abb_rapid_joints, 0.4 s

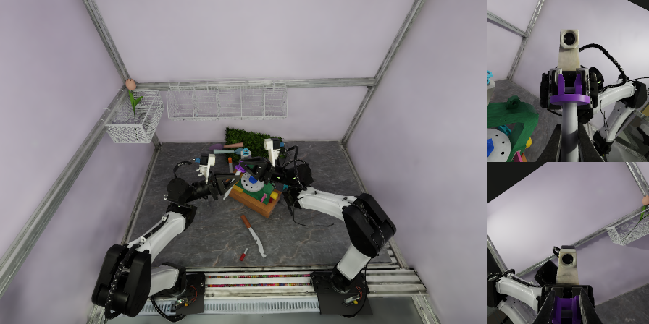R joints 37 99 58 73 -45 56, 300 52 370, 8 92 39, 86 13 -49, 21. L joints -20 71 35 57 59 -47, 273 80 329, 24 -95 18, -86 -13 49, 13. Camera -113 59 888, 63 -1 -78, -2 -100 0
T_ROB_R: MoveAbsJ [37.3,98.5,58.3,73.4,-44.8,55.9], vmax, fine, tool0;
T_ROB_R: g_MoveTo 21.4;
T_ROB_L: MoveAbsJ [-19.7,70.8,34.6,57.3,58.6,-46.9], vmax, fine, tool0;
T_ROB_L: g_MoveTo 13.4;

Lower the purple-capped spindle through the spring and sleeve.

T_ROB_R: MoveAbsJ [37.3,98.7,58.4,73.8,-44.9,56.0], vmax, fine, tool0;
T_ROB_R: g_MoveTo 0.0;
T_ROB_L: g_MoveTo 26.6;
